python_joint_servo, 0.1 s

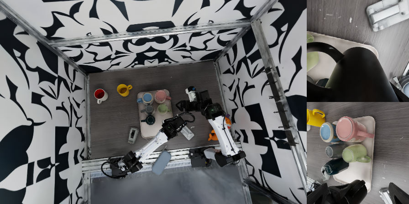R joints 13 95 97 -69 -23 17, 355 -159 240, 27 46 -85, 6 -88 -46, 93. L joints -58 118 107 -69 4 18, 215 -71 126, 2 -17 -99, -97 -24 3, 81. Camera 232 55 1088, 19 -3 -98, -12 -99 1
right.servo_j([0.224, 1.659, 1.688, -1.201, -0.403, 0.305])
right.gripper.move(0.093)
left.servo_j([-1.010, 2.054, 1.860, -1.200, 0.067, 0.315])
left.gripper.move(0.081)

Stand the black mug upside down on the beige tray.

right.servo_j([0.224, 1.658, 1.682, -1.197, -0.405, 0.300])
right.gripper.move(0.094)
left.servo_j([-0.983, 2.108, 1.800, -1.227, -0.007, 0.325])
left.gripper.move(0.063)
